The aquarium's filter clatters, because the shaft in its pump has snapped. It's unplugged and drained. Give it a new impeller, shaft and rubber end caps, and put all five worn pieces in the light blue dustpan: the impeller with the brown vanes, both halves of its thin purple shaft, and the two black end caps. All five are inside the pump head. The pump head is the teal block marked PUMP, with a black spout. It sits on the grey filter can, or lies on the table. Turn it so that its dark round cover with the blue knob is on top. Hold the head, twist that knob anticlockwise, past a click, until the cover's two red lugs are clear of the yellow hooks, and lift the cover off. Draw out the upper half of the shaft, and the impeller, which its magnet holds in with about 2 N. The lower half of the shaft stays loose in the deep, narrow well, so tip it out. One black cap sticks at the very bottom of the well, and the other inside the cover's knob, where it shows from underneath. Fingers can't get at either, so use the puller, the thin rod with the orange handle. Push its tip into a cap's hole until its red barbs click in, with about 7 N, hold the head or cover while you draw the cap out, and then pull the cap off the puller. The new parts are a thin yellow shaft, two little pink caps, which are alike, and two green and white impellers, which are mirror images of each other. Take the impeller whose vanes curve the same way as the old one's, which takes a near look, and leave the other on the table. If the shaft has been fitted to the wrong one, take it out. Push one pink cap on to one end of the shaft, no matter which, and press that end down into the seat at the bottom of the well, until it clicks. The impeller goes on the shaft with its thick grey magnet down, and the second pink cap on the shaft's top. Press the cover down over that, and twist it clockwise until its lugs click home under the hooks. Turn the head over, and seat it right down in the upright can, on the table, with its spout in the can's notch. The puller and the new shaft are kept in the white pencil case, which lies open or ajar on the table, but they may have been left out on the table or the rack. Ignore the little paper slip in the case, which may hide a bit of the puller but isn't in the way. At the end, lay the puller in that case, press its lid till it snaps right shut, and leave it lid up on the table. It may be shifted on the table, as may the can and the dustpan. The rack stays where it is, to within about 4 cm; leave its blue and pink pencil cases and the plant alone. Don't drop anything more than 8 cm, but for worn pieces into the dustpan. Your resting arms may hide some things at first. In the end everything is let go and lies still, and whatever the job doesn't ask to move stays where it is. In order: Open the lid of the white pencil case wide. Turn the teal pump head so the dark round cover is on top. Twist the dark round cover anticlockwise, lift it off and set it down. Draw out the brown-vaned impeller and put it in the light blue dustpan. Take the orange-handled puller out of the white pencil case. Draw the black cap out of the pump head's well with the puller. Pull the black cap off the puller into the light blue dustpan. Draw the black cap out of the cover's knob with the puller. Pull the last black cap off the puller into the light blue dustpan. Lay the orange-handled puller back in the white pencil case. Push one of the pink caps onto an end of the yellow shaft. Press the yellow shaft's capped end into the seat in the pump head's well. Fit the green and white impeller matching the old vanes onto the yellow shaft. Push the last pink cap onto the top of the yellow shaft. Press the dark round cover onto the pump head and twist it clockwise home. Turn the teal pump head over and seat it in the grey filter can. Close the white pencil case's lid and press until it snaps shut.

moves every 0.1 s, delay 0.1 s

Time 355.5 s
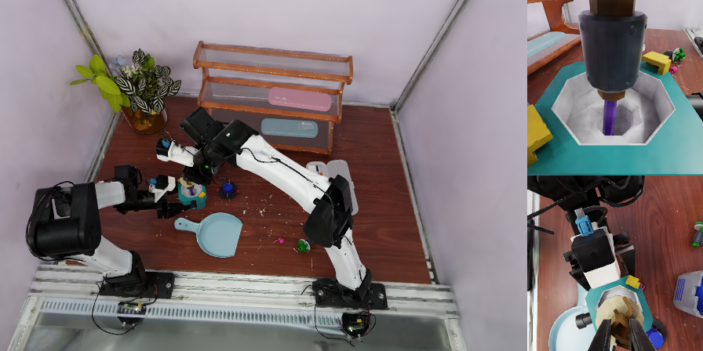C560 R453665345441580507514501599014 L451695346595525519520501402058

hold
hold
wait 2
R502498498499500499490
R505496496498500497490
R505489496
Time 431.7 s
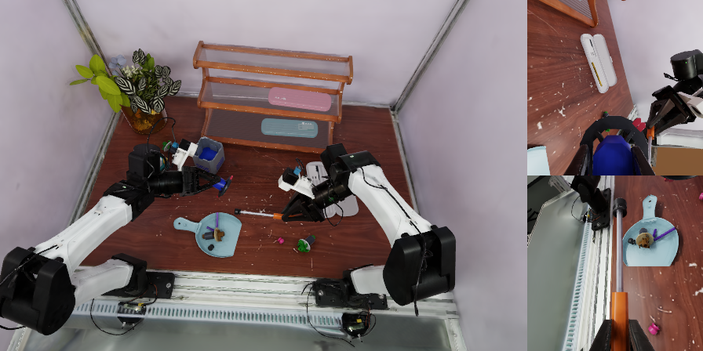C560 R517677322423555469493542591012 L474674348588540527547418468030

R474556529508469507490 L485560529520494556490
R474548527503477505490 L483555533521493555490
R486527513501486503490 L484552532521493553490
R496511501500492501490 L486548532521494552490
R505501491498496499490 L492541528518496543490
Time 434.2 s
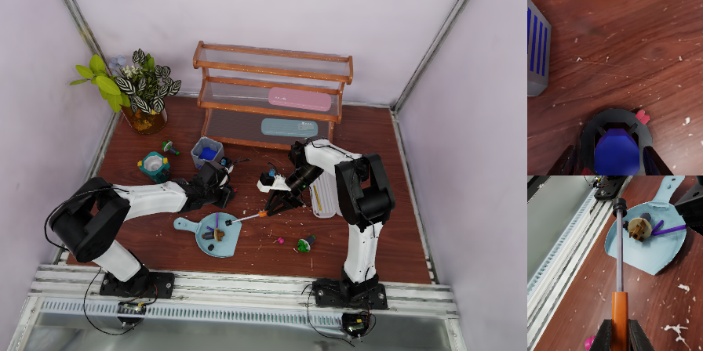C560 R508695332432553449463536586012 L472712360525583550589500455049

L498497496498500501500
L495494492497500502500
L493481488496501503500
L494465487497502502500
L499444481501510500500
L504434474504517499500
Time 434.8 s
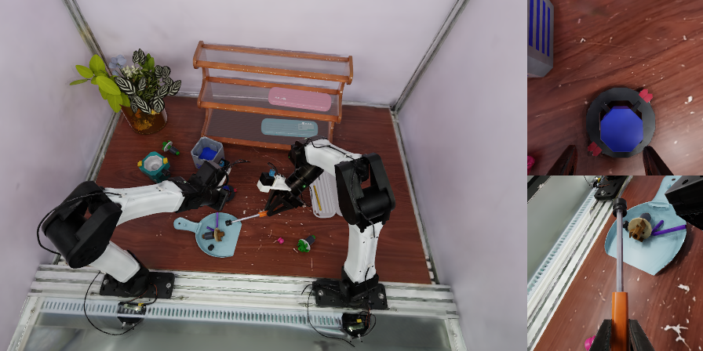C560 R508695332432553449463536586012 L469706356523586546588502453049

L508432458507529498500
L511433447508537498500
L513446437511545497485
L516458432514549496485
L512489433512544497492
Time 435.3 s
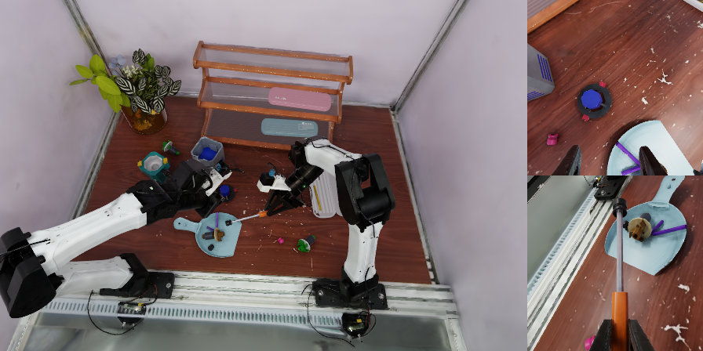C560 R508695332432553449463536586012 L473680338547576545561508421035

L507517435509539499500
L504522457504525500500
L505509479502514498500
L508493496502506495500
L508490499502504495500
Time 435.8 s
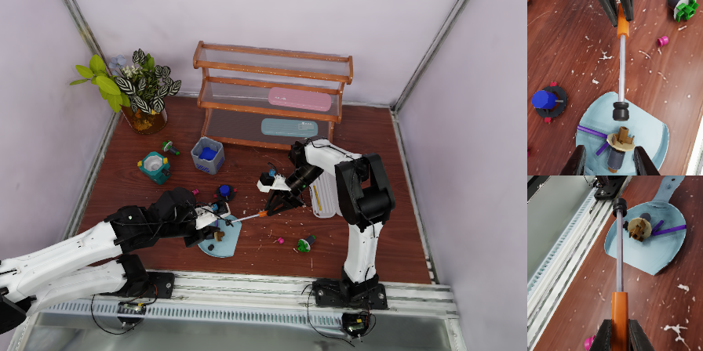C560 R508695332432553449463536586012 L473687322557576532533514407035

L507491500502503495500
L507491500502502495500
L506491500501502495500
L504493500501501496500
L503496500
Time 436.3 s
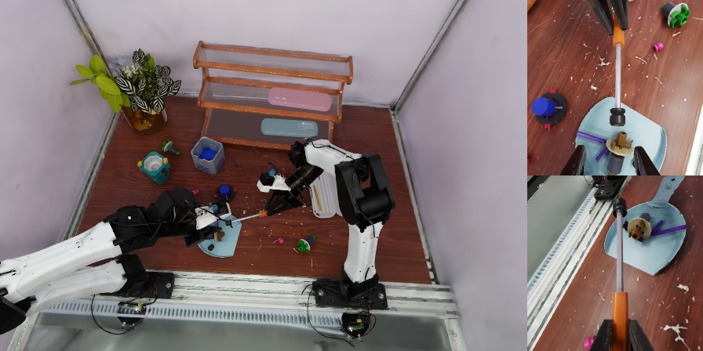C560 R508695332432553449463536586012 L474685322561573531531514406035

L501498501
hold
hold
hold
L503501502501500499500
L506501504
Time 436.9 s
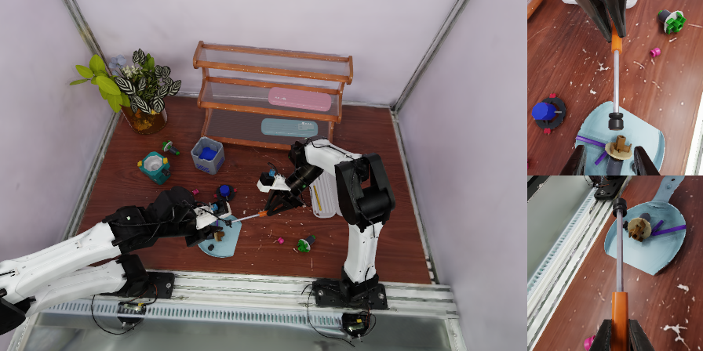C560 R508695332432553449463536586012 L475684322562572531531514406035

L511505506501500498500
L513511507501500498500
L514515506
L514516505
L514514505
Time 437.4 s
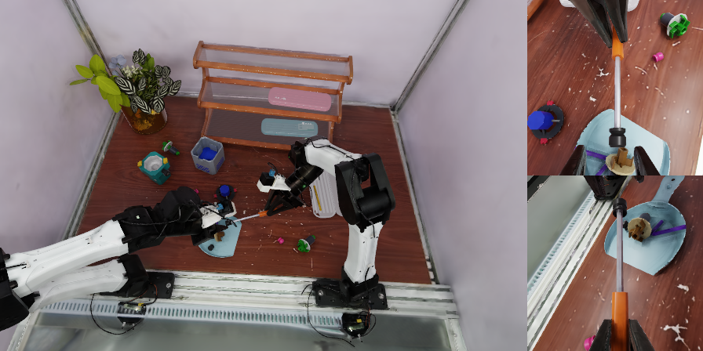C560 R508695332432553449463536586012 L479688324563571531530514406035

L512514506500499500500
L508512505
L504511504499498501500
L501508502
L500505501
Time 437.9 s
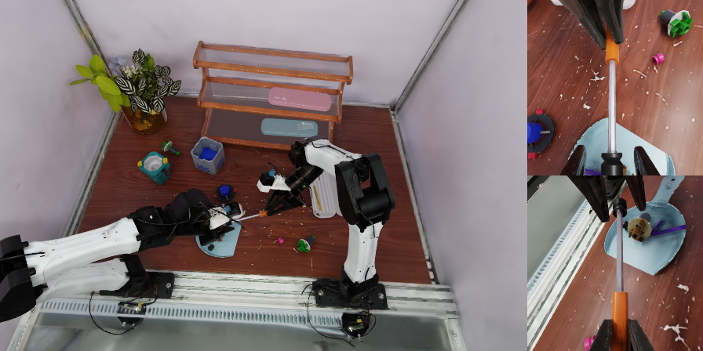C560 R508695332432553449463536586012 L482692325564571530529514405035

L499505501499498501465
L499505501499498502465
L498505500499498502485
L498505500499498502486
L498504500499498501486
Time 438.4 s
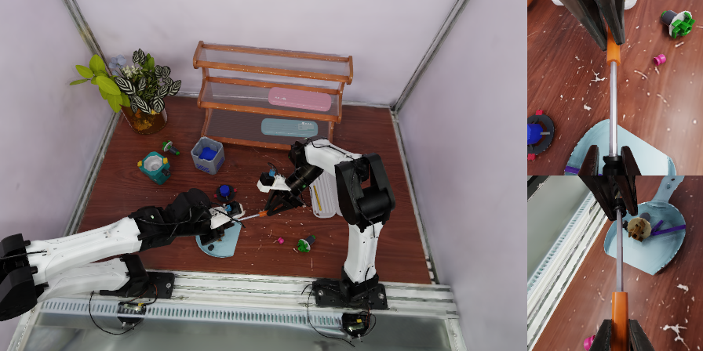C560 R508695332432553449463536586012 L483692325564571531530514406015

L499504500499499501486
L499504499
L499504499
L498503499
L498503499
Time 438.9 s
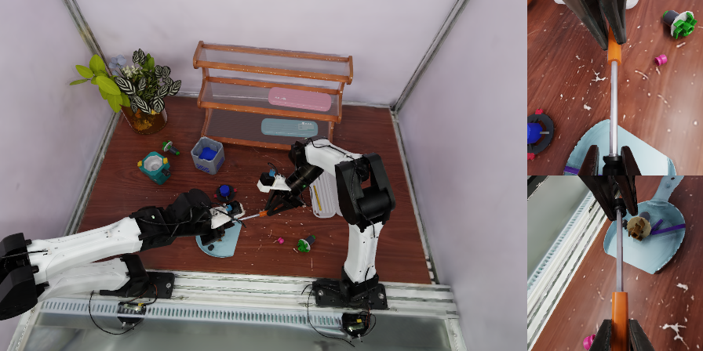C560 R508695333432553449463536586012 L483693325563571531531514406015

L498503499
L498503499
L498503499
L498502499
L498502499
L498502499
L498502499
L498502499
L498502499
L498502499
L498502499
L498502499
L498502499
L498502499
L498502499
L498502499
L499502499
L499502499
L499502499
L499502499
L499502499
R500499500 L497501498
R501499500 L496501498499500501490
R503499500 L494501496
R505500501 L492502495
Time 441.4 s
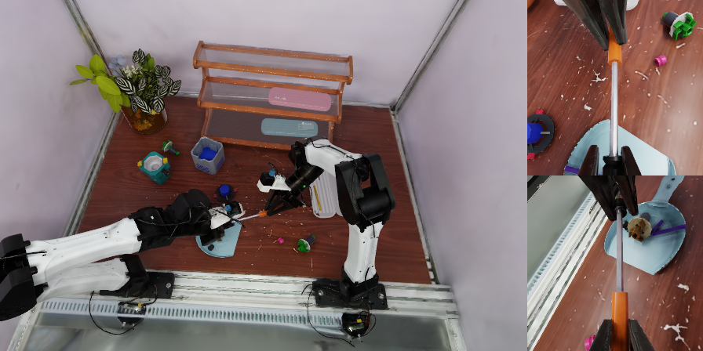C560 R508695332432552449463536586012 L482692325564570531531514406015

R507501502 L489503493499501503490
R510503503 L486505492498501504490
R514505505503498498490 L481508489497501505490
R518507507503498497490 L476512487496501506490
R522510510504499496490 L470516486495500508490
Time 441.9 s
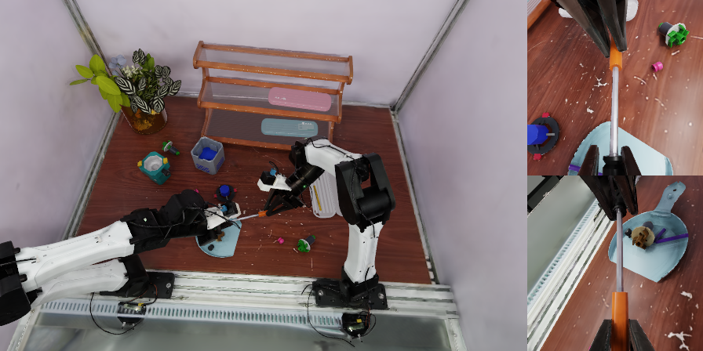C560 R507692331430548447462537585012 L481688324568566532530515406015

R525514514505499494490 L465520484493499510490
R521517516506503493490 L473505492495496506490
R518521518507505491490 L483487500497493501490
R524524527509520488490 L496485511491484507490
R532526535511534486490 L506485520484475514490
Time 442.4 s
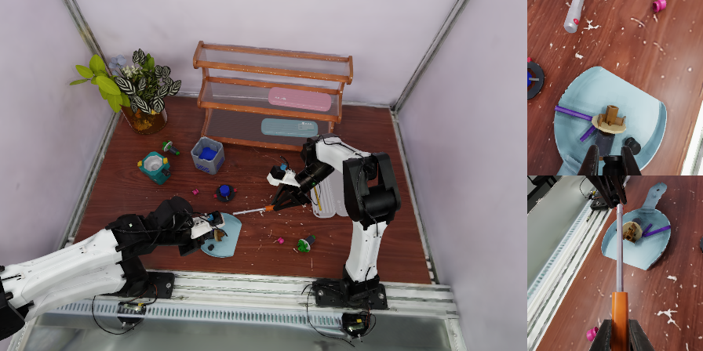C560 R514694337424549457473537589012 L465698317551582525534507406015

R540523539513545485490 L518491529481470519490
R542520546515551484490 L522503529479468520490
R544521548515554482490 L523518528480469520490
R547521551514556482490 L526524530482471518490
R551519554515559482490 L526530529489478511490
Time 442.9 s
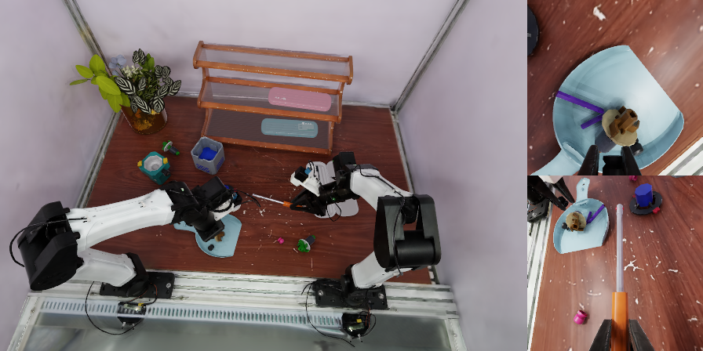C560 R529697340420560507532531589012 L471705325509599506563498422015

R555516555515562482490 L524532526495485505490
R559512556516564482490 L513526514498491501490
R562506556518566483490 L512515513501495497490
R562502553518564484490 L515503514504497493514
R560498549519561485490 L515500514505498493514
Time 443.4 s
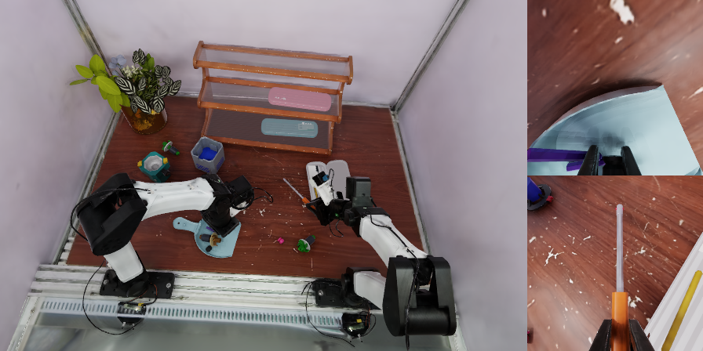C560 R545707346457571556587516547012 L472716327497600498571500429021

R552494543519552487490 L515499513505498494512
R545491538518545488490 L515498513505498494500
R534488532516533490490 L515498512504498494500
R525488528514523492490 L515498512504498494500
R521488524513517493490 L513498511504499494500
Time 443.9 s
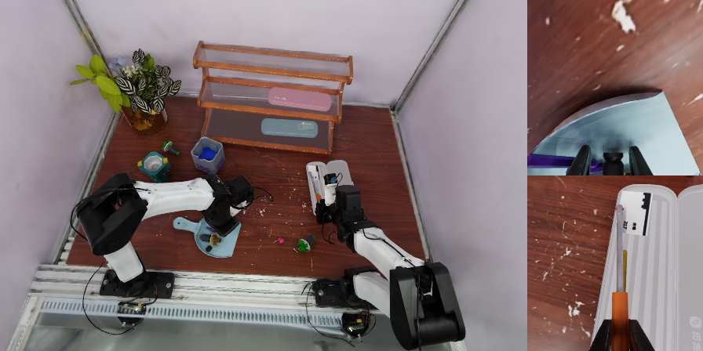C560 R552710350483571568598506518012 L473716328499600499571500430027

R518488522512514494490 L510497509503499496500
R516486521512512494490 L507497507502499497500
R515485521512510495490 L505497505
R515485521512510495490 L502498503
R514485520512509495490 L500500500
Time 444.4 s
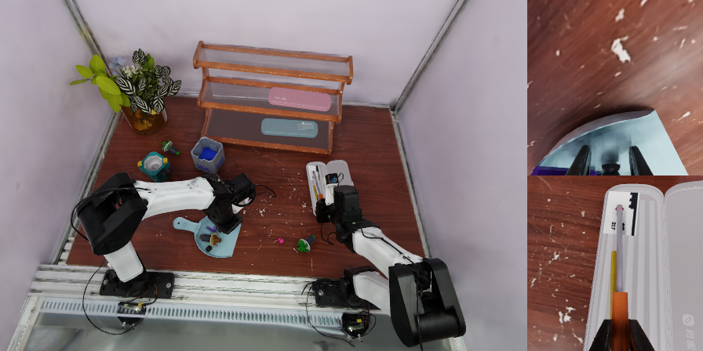C560 R553711351486571569599505515012 L476715331503600502572499431027

R514485519512509495490
R512486517511508496490
R509487514509506497490
R507489511507504498490
R504492508505503498490
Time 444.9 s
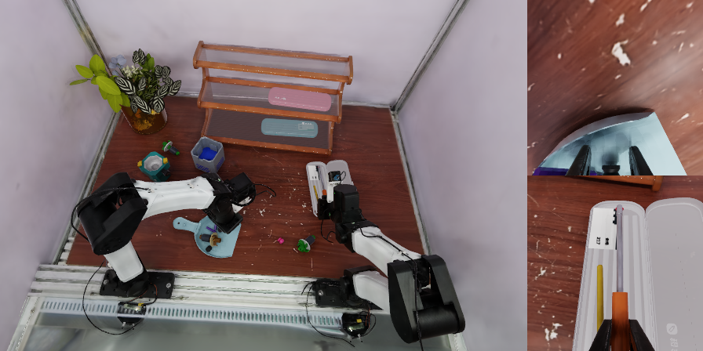C560 R557708355494566575600500508012 L476715331503600502572499431027

R502495505503501499490
R501497502
hold
hold
hold
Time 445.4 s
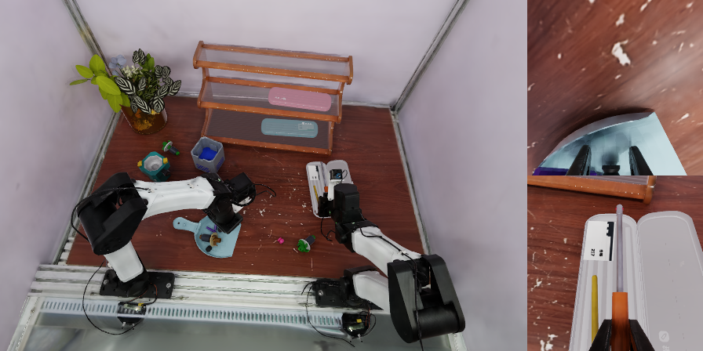C560 R557707356495564576600499507012 L476715331503600502572499431027

R499500501501499500490 L496495496498500502500
R498501502503499501490 L493490494497500503500
R498506502504499501490 L495477496499503502500
R499511501503499501490 L501464501501505500500
R499516500 L497453519512513491500
R499515502 L491447534521521483500
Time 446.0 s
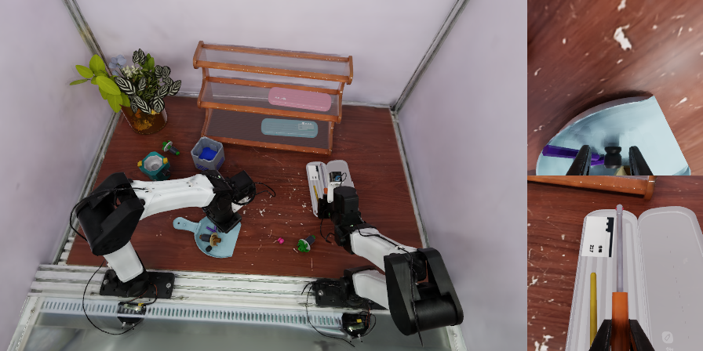C560 R557712355495564577600499507012 L475707332505600504569499428027

R499515500501499500490 L473455548531529477507
R500513499499499500490 L464467557538534475507
R499505500 L457483559542535476500
R500506498 L458488561545536477500
R500506496498499500514 L460505549536526482500
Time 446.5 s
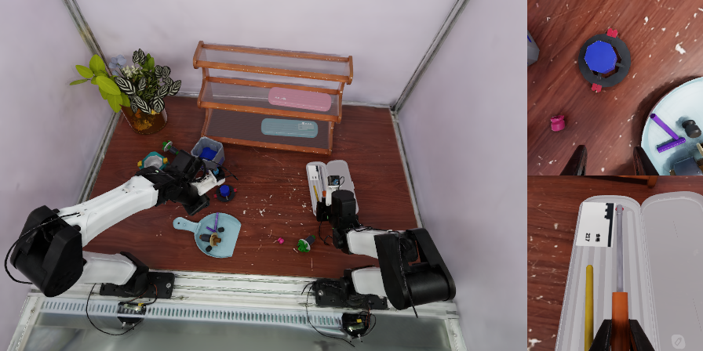C560 R557715355495563577600499507012 L454702349533589530555508417034

R500506496498499500512 L461518538526517486500
R500506495498499500511 L483511524519514491500
R500506496 L500500516514513494500
R499504497 L511486514514511496500
R499502498 L512485512512508496500
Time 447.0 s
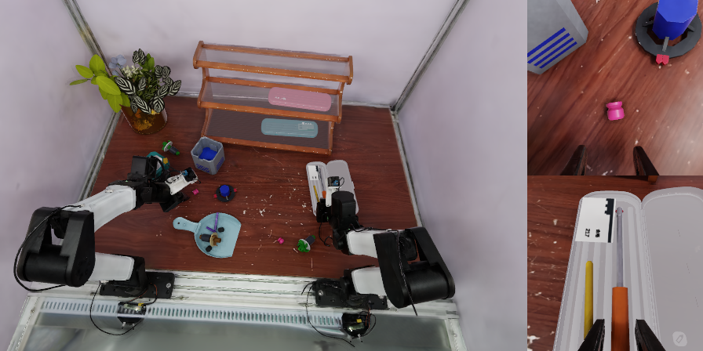C560 R557716355495564577600499507024 L442710357545580539548515414034

R500502498 L509488509509506497500
R500502498 L507490506507505498500
R500502498 L506492504505504498500
R500502498 L504494502503502499500
R500502498 L503496501
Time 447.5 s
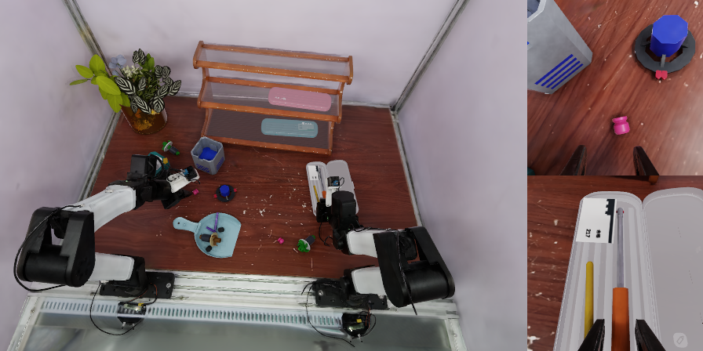C560 R557716355495564577600499508024 L444707359549576542545520413034

R500502498 L501498500
R500502498
R500502498
R500502498
R500502498
R500502498
R500502498
R500502498
R500502499
R500502499
R500502499
R500502499
R500502499
R501502499
R501502499
R500502499
R500502499
hold
R502502493495500498500 L499500504501495500500
R503503486491500497500 L498501508502490500500
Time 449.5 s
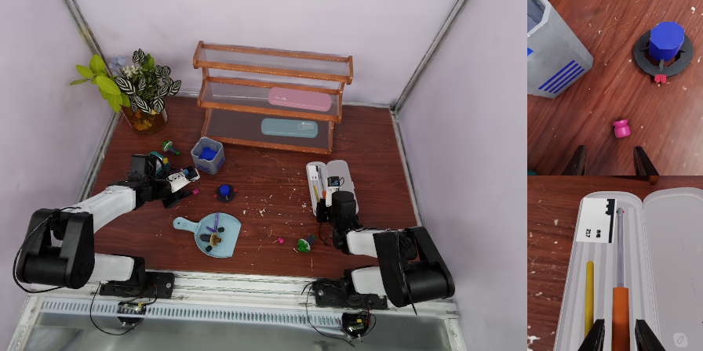C560 R557716355494564577600499508024 L444707359549576543545520413034

R504492482488500497500 L500503511503484499500
R505482481487500497500 L501504514504480499500
R492469482488496498493 L504505514504480499500
R479458484491491499493 L505505514505481499500
R480467490494492500500 L504506515505486499500
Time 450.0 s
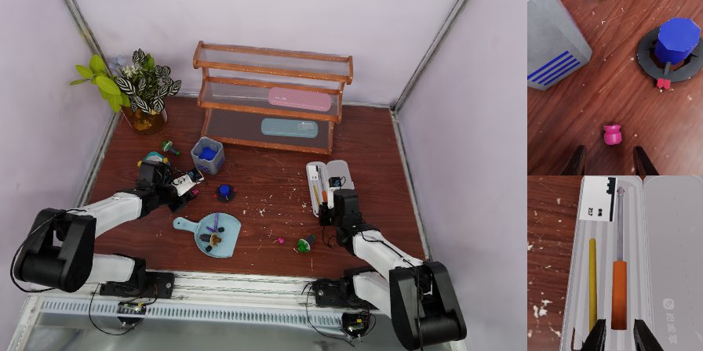C560 R555709347493574566599499512017 L447711359542576549558520421034

R489481493496496500500 L503510514505491499500
R499492498 L501513513503494499500
R498489504 L501514512503497499500
R496483511506500502500 L501511510502498500500
R496481514508500502500 L500510506
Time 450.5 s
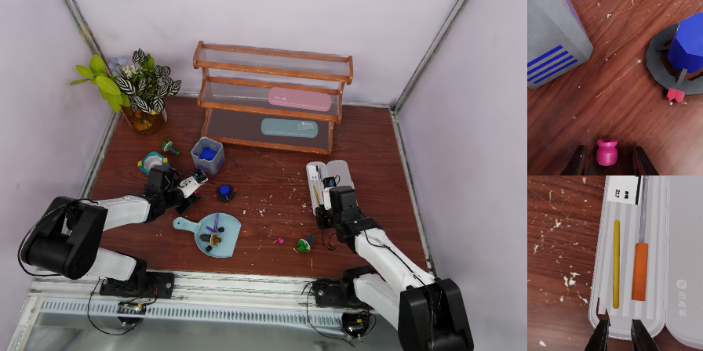C560 R554709343491581558599499516017 L449715361540574554562521425034

R496481514508501502500 L498511501
R496483512507501502500 L497511499498498501500
R497488510506501502500 L497511498497498502466
R499493507504501501500 L496511497496498502466
R500497504 L497509497497499502485
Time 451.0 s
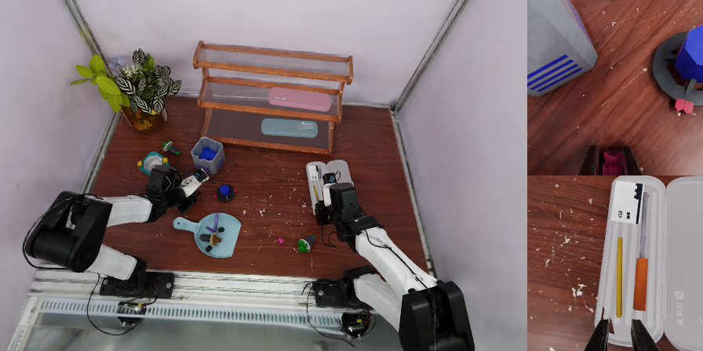C560 R552705345490577563599500516017 L449716362540574555562522425015

R501498502 L496509497497499501486
L497509497497499501486
L496507493494499502490
L494505488492499503490
L494495487492499503490
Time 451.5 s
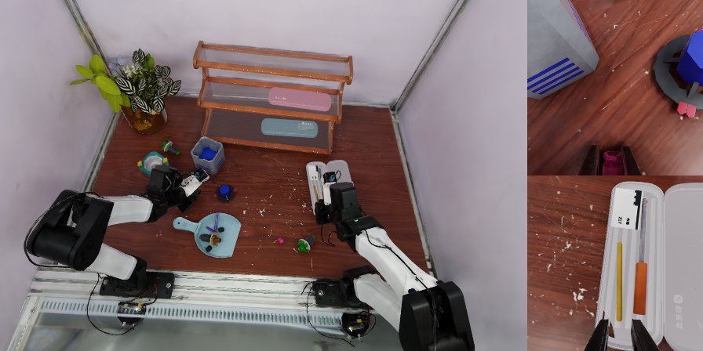C560 R552705346490576564599500516017 L449716363540573555563522425015

L495484488493499502490
L497479495497499501490
L500473506503500499490
L502476511505500499490
L502480511505500498490
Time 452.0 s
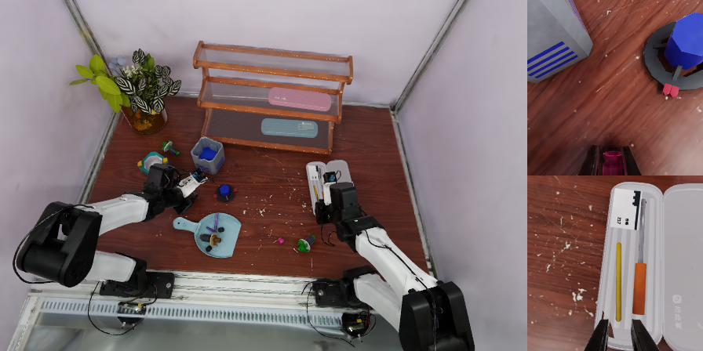C560 R552704346490576564599500516017 L448713358537578550563518424015

L502483510505500498490
L502483511506500498490
L503482512506500498490
L503482512506500498490
L502484511506500498490
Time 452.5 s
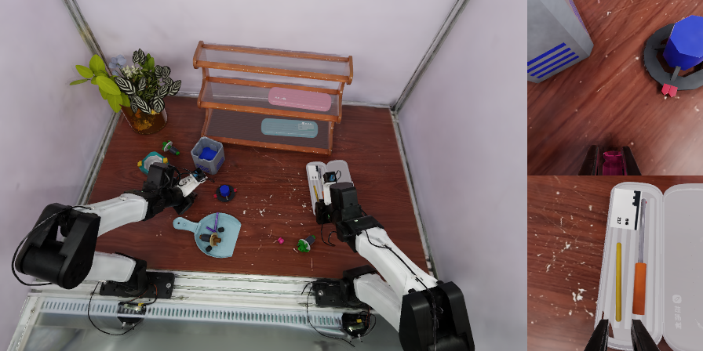C560 R552704346490576564599500516017 L448712359537578550563519424015

L502489507504500499490
L501496503
L501498502
L500498502
L501499502
L501499501
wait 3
R499502502501500500500
R498503505503500501500
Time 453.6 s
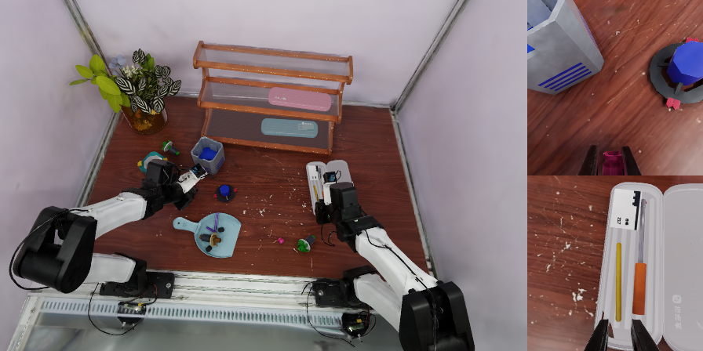C560 R552704346490576564599500516017 L448709361538576553563521425015

R499509507503500501500
R499517506503501501500
R500525502
R500527499
R501522500
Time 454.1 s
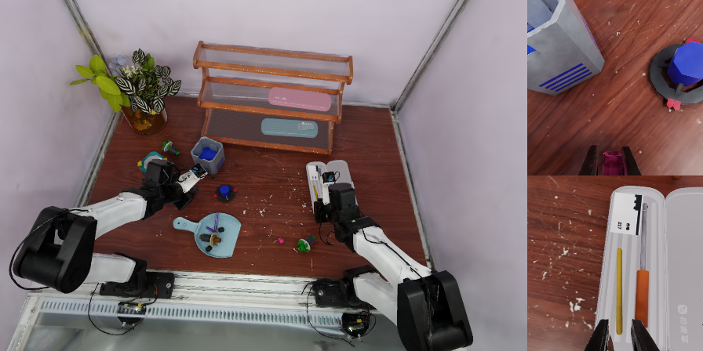C560 R552709348490575566599500516017 L448709361538576553563521425015

R500519501
R501520500500500500500
R501522499
R502522496497500499500
R502520493497500499500
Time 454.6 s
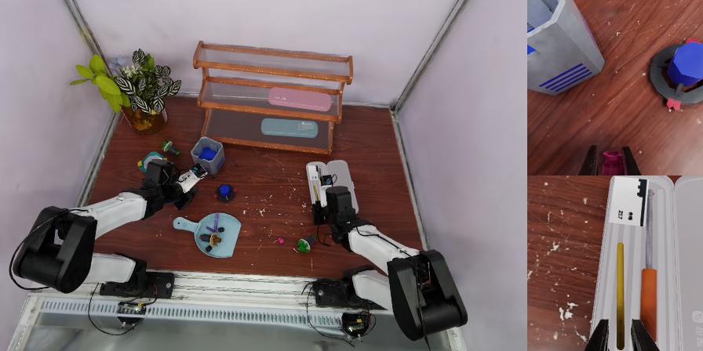C560 R552715349490575565599500516017 L448709361538576553563521425015

R502514493
R502512493
R503511493498500499483
R503511492497500499483
R503511491497500499494
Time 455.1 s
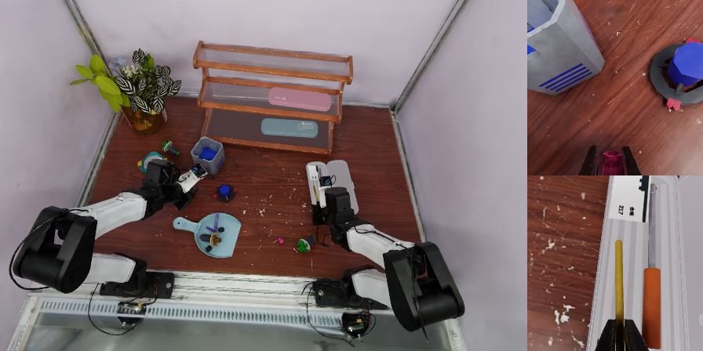C560 R552715350490574566599500516005 L448709361538576553563521425015

R503512491497500499495
R502511491497500499495
R502511491496500499495
R504510486492500498495
R507508482489500497495
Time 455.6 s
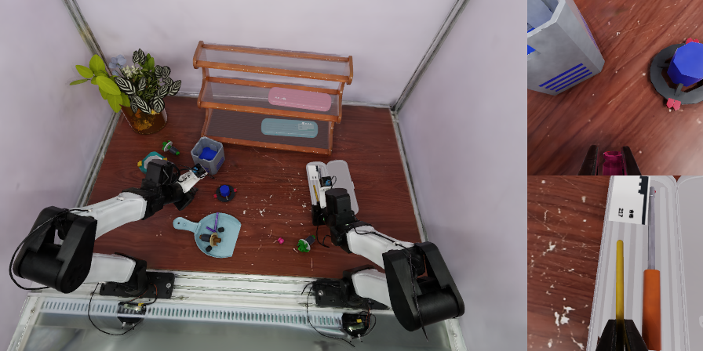C560 R552715350489573568599500516005 L448709361538576553563521425015

R506497482490500497495
R504485485491500497495
R501479492495500499495
R498474503501500500495
R498480506
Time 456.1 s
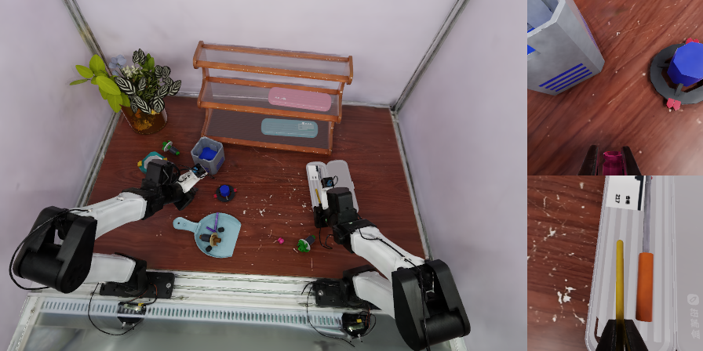C560 R553712346491578562599499515005 L448709361538576553563521425015

R498485505
R498487505
R497486507503500502495
R497485508504500502495
R497485509504500502495
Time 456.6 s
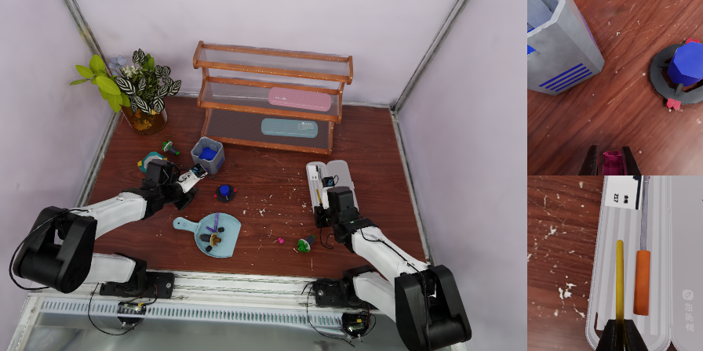C560 R553711345492579561599499515005 L448709361538576553563521425015

R496487508504500502495
R498492505
R499497501
hold
hold
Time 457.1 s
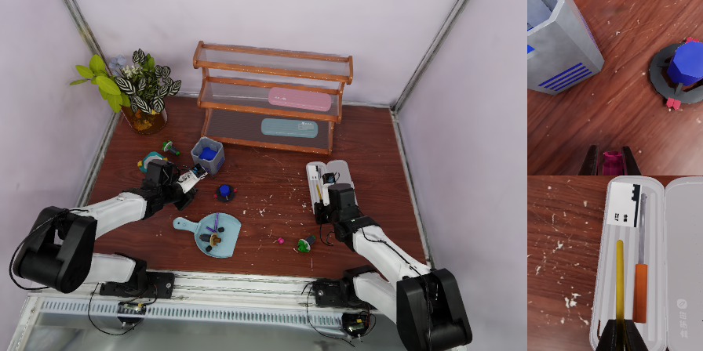C560 R553708347491576564599499515005 L448709361538576553563521425015

hold
hold
R492490498504492489495 L506500490496504497490
R484480495508485478495 L512501479491509494490
R469467490513474469495 L522494462485516489490
R464460487517468464495 L531487450481522485490
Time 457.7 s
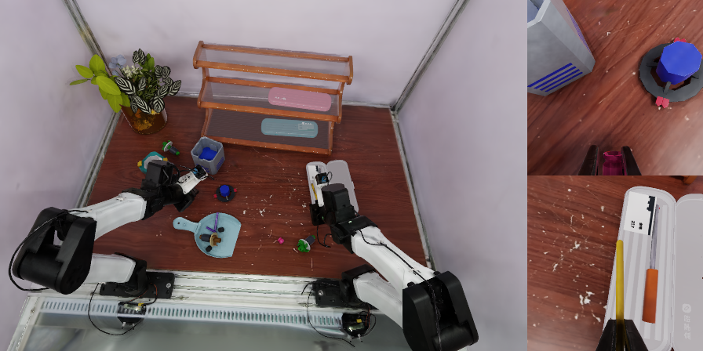C560 R545702346490573568595486529005 L451709357544577546559514420015

R465461481518466462495 L537476444480526482490
R468463477519466461495 L541468443480528479490
R474467472519467460495 L542465441480529478490
R477469469520467460495 L543465439479530477490
R483471465521467460495 L542464439479530477490
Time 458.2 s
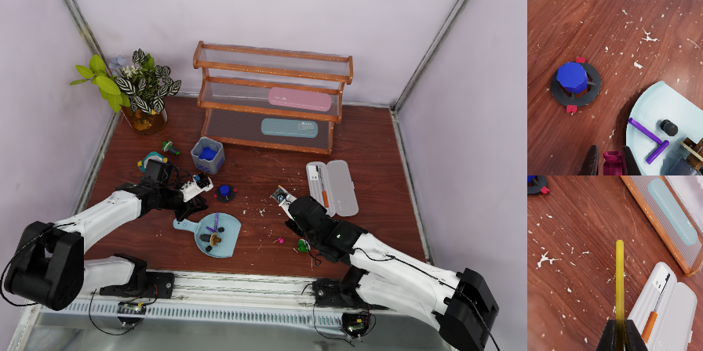C560 R524685334478560576550439562005 L466699336572569507528481406015

R486473461522467461495 L541463440479529477490
R491476457522468461495 L540464442479529478490
R494478454523468462495 L539465443479528478490
R494480450522469466495 L536468451481525481490
R493482448522470470495 L534470457483521483490
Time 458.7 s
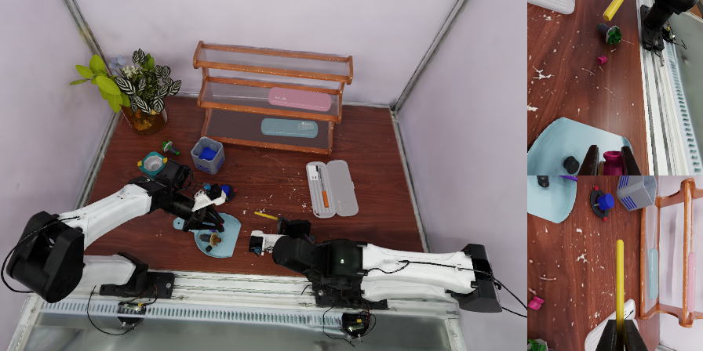C560 R514675315462554575496418557005 L479690317581550470491460409015

R488491464516480479495 L528475470487515488490
R484500481511489488495 L524479481490510492490
R490506499507498492495 L517484491494505495490
R492506503505500495495 L513488496496503497490
R495502504504501498495 L508491498497502498490
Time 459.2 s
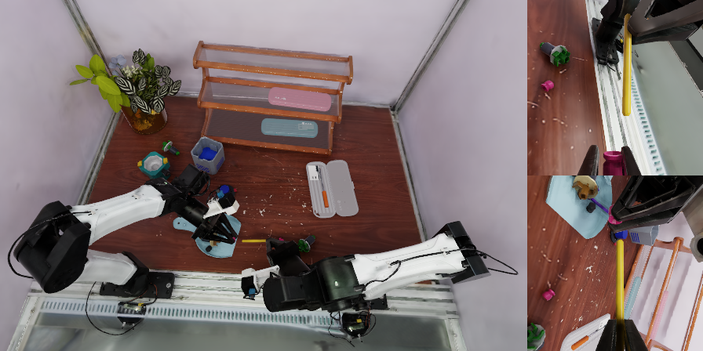C560 R508674304456554572470416545005 L487685309580539454475453415015

R496500503504501499495 L505492499497501499490
R498499503504501500495 L504492499497501499490
R499499503504501499495 L504493499498501499490
R499499503503501499495 L504493499
R500500503503501499495 L503494499
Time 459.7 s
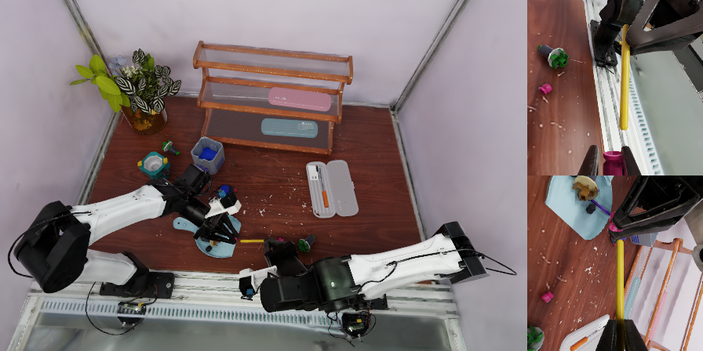C560 R507674304456554572470416545005 L488684308580539454474452416015

R499499502 L501497499
hold
hold
hold
hold
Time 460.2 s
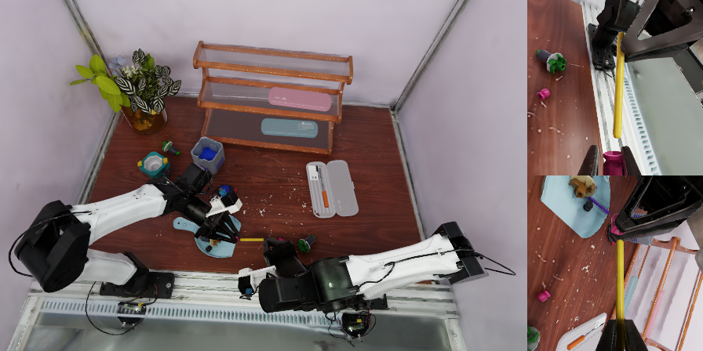C560 R507674305457552574470415543005 L488683308580538453474452417015

hold
hold
hold
L502499500
L503497501
L504496501
